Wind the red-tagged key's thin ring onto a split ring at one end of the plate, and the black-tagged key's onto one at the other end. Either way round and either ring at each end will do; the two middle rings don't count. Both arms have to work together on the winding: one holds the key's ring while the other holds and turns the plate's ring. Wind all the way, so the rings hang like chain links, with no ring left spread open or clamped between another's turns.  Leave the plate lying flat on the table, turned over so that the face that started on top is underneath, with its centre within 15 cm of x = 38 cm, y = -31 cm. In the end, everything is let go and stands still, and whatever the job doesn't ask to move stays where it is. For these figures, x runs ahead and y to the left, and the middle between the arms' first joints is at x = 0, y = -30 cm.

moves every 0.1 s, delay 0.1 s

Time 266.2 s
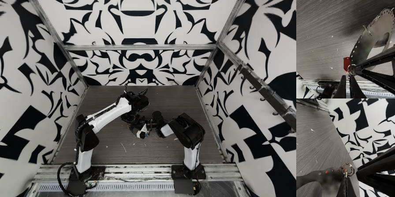C552 R471673324401509495490409540002 L469668325475597500592524469008

L501502501
L503501502
L504501503503500498500
L504502503503500498500
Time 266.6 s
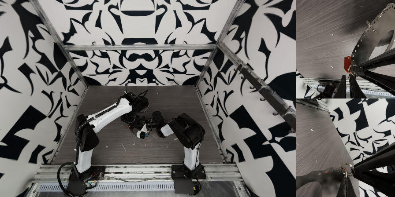C552 R471673324401509495490409540002 L468669324473596498592525469008

L505502503503500497500
L505502505503500497500
L505502506504499496500
L506501507504499496500
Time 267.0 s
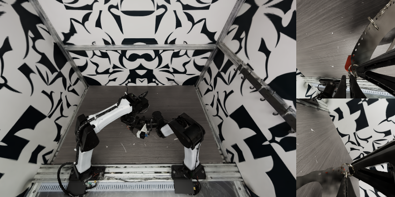C552 R471673324401509495490409540002 L467670323472596497591526468008

L506501507504499496500
L508500508505499495500
L508500508505499495500
L508500508505499495500
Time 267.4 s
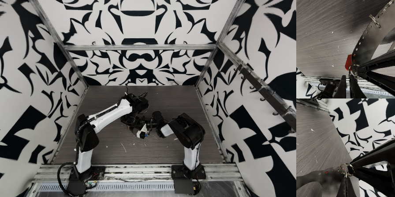C552 R471673324401509495490409540002 L467671323471596496591526468008

L508499509505499495500
L508499509505499495500
L508500508504499495500
L506501507503500497500
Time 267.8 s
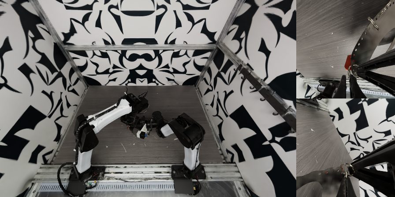C552 R471673324401509495490409540002 L468670324473596498591525469008

L504501504
L502501502
hold
hold
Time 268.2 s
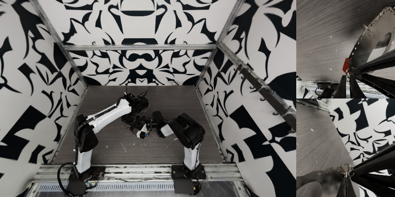C552 R471673324401509495490409540002 L469670325475597501592524469008

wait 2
L499499498506502498500
L498497496513504495500
L498496495519506493500
L500493497523507491500
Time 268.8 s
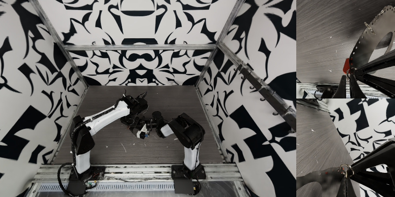C552 R471673323401509495489409540002 L468671323477597506592524468008

L502497501525507490500
L504501505527507489500
L506502507529507488500
L507500508531508487500
